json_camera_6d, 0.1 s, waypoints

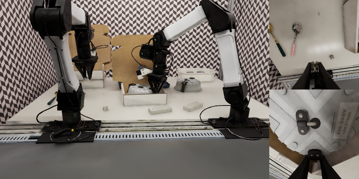R 104 8 921, -7 94 33, 54 -24 80, 24. L -214 -59 875, 2 90 44, 99 5 -15, 17. Camera 340, 0 -95 -30
{"right": {"position": [0.104, 0.008, 0.921], "rotation": [-0.837, -0.237, 0.494, 0.543, -0.245, 0.803], "gripper": 0.024}, "left": {"position": [-0.214, -0.059, 0.875], "rotation": [0.159, -0.434, 0.887, 0.987, 0.053, -0.151], "gripper": 0.017}}

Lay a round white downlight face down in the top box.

{"right": {"position": [0.108, 0.006, 0.932], "rotation": [-0.834, -0.249, 0.493, 0.547, -0.250, 0.799], "gripper": 0.000}, "left": {"position": [-0.214, -0.059, 0.875], "rotation": [0.158, -0.434, 0.887, 0.987, 0.056, -0.149], "gripper": 0.000}}
